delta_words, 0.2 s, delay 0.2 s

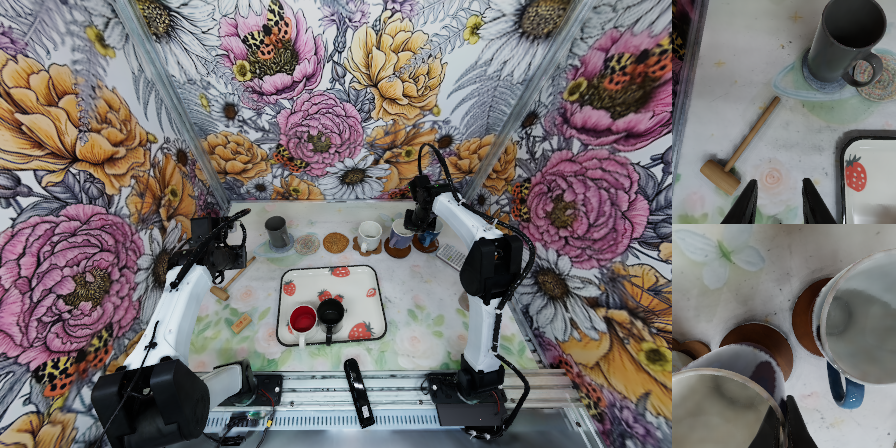R 295 671 539, 8 97 24, 96 -1 -28, 6. L -303 613 386, -5 83 56, 100 0 9, 32. Camera 794, 0 76 65, 100 0 0

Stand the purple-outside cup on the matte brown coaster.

R up 6 away 7 tipaway 2 close 6 L right 0 tipaway 0 open 1
